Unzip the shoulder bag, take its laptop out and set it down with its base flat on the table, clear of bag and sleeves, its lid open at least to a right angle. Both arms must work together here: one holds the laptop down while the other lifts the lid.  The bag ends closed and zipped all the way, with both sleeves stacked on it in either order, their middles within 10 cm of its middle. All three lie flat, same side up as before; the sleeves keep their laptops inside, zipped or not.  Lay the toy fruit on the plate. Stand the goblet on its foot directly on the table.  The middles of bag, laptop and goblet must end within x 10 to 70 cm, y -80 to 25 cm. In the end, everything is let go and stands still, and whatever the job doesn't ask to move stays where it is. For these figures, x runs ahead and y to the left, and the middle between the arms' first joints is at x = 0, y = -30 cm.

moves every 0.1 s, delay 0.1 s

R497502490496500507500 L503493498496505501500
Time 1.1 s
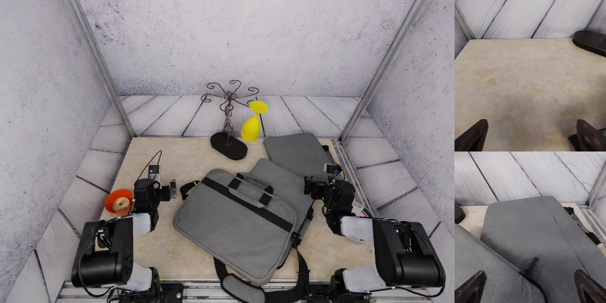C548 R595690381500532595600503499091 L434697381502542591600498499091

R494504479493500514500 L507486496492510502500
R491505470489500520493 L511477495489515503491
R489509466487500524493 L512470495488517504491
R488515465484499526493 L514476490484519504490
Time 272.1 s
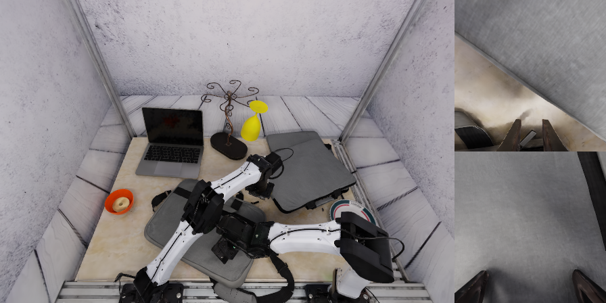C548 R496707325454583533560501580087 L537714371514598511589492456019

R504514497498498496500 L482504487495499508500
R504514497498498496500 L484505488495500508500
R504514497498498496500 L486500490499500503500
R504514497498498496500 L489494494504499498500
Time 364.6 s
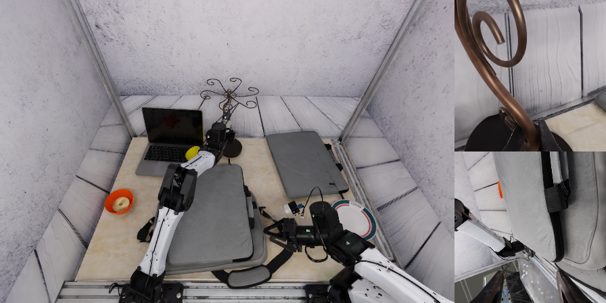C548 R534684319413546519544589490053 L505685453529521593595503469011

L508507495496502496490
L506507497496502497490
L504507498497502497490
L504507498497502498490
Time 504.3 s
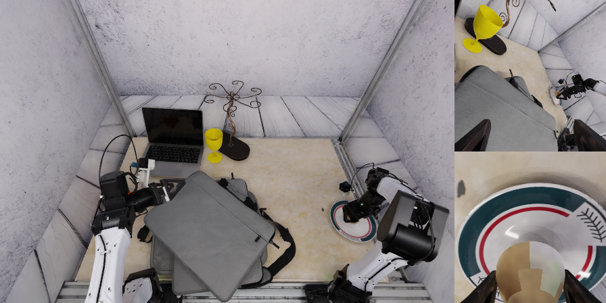C548 R627712348501600503594498534064 L462656350573527562557424467084

R498510494496500501490
R497511493496500502490
R496513492495500502490
R496511492495500502490
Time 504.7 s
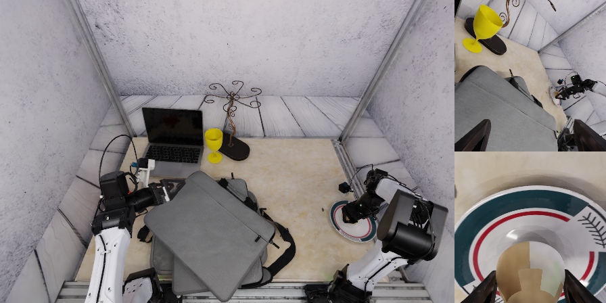C548 R628715348501600504594498534064 L462656350573527562557424467084

R496508492495500502517
R496505492496500502517
R496504492496500502513
R496504491495500502500
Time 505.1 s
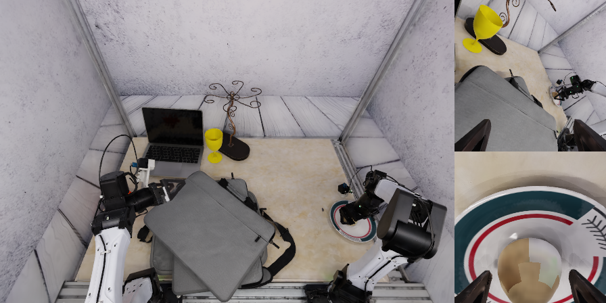C548 R628716348501600504594498534080 L462656350573527562557424467084

R496503492495500502500
R496502492496500502500
R497500495497500501500
R499499497
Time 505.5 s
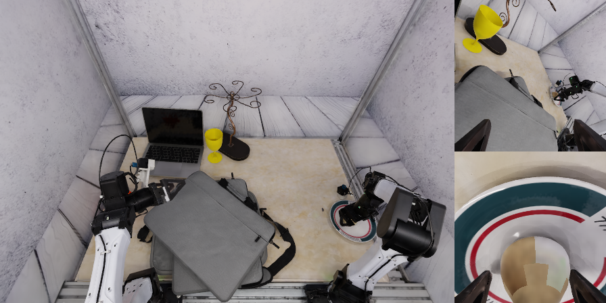C548 R627717346500600500594500534080 L462656350573527562557424467084

hold
hold
hold
hold
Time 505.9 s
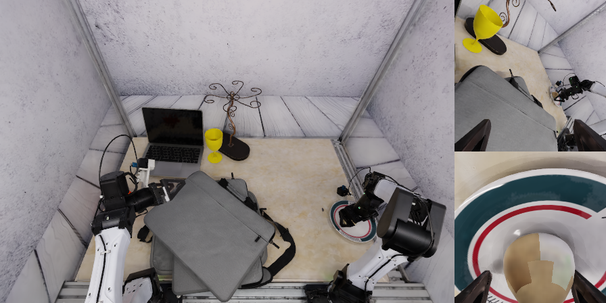C548 R627717346499600499594501534080 L462656350573527562556424467084

R500499502
R500499502
R501499502
R501499502
R501499502
hold
R501499502
R501488502501500500506
R501476502501500500506
R497463501502501500508
R493454500504502501505
R482442498509505503500
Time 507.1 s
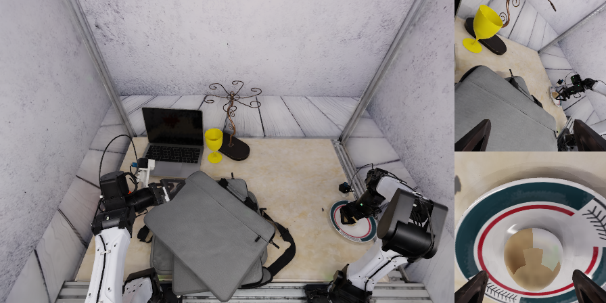C548 R628711347500600500594500533088 L462656350573527562556424467084

R472435498514507505500
R462432499517508507500
R458430501518509509500
R457432503518510510500
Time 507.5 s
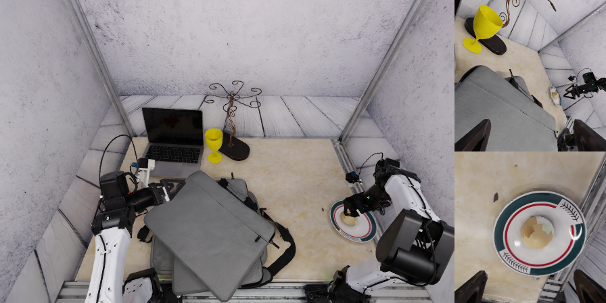C548 R622691347501599515596495527090 L462656350573527562556424467084

R458433503518510510500
R469455501513508509500
R480476499507505507500
R490494499502503506500
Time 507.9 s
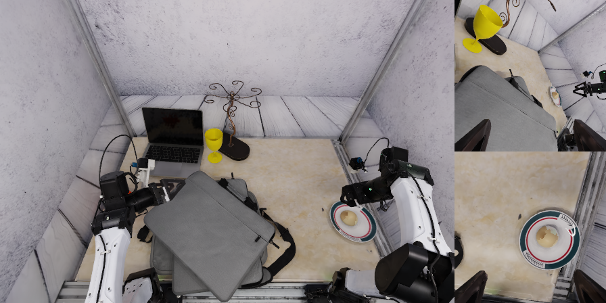C548 R613672348498595531598496518090 L462656350573527562556424467084

R493499502501501504500
R494498503502500503500
R495498504503499503500
R495498504502499502500
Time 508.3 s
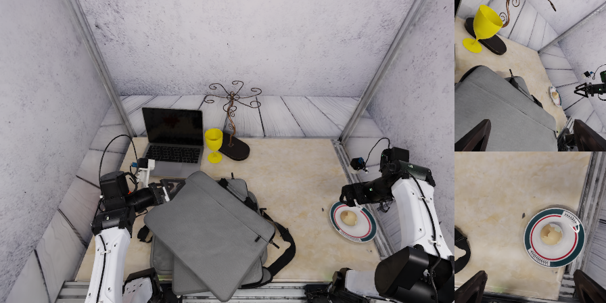C548 R611672347496595531599499515090 L462656350573527562556424467084

R497498504
R498499503
R500499502
R501499502
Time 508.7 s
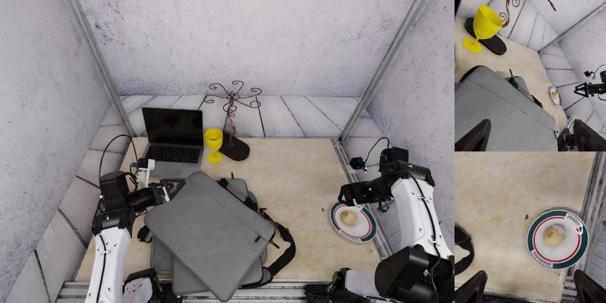C548 R610672347494595532599501516090 L462656350573527562556424467084

R501499502
hold
hold
hold
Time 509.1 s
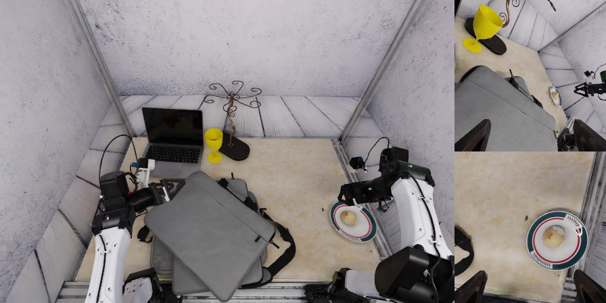C548 R610672348494594532599501516090 L462656350573527562556424467084

hold
hold
hold
hold
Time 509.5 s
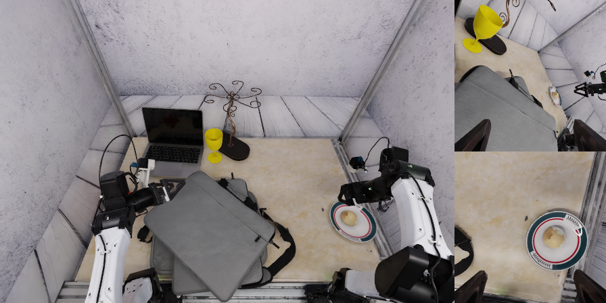C548 R610672348494594532599501516090 L462656350573527562556424467084

hold
hold
hold
hold
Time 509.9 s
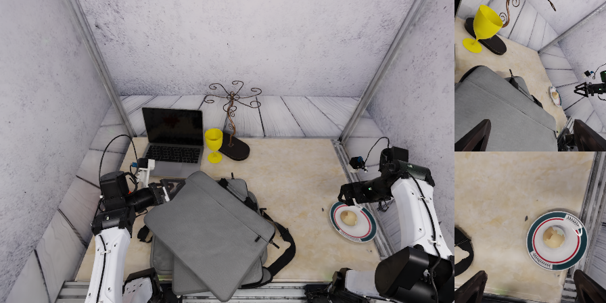C548 R610672348494594532599501516090 L462656350573527562556424467084

hold
hold
hold
hold
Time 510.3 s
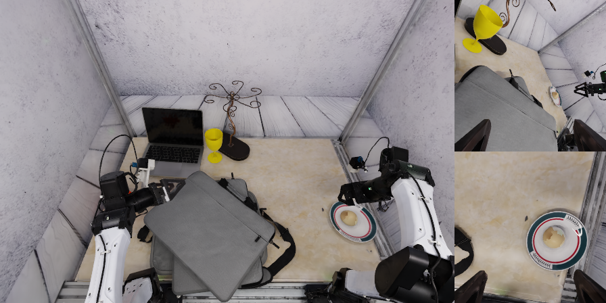C548 R610672348494594533599501516090 L462656350573527562556424467084

done
